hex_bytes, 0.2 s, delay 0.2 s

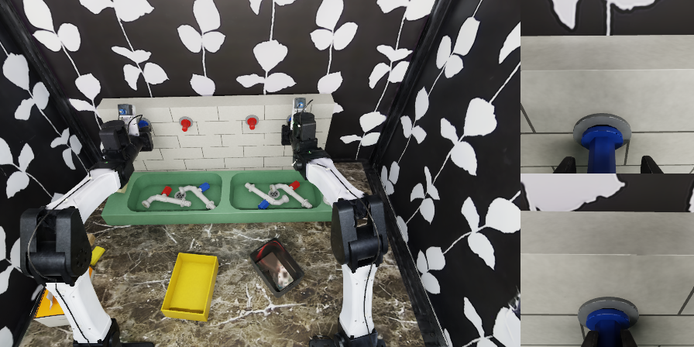R 114 594 754, -4 23 97, 100 0 4, 18. L -380 593 724, -4 21 98, 100 0 4, 44. Camera 889, 0 74 67, 100 0 0

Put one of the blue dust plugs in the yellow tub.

7EE8007BE800800800FFF7FA7FE7FE8008008008A8
